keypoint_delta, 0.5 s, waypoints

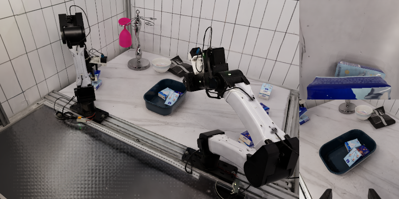R 161 466 759, -29 50 82, 94 0 33, 41. L -304 653 1111, 34 94 0, -8 3 -100, 62. Camera 718, 0 59 81, 100 -1 0

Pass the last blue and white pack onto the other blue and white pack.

R500500500496500499504500501 L497519497500496496499503485
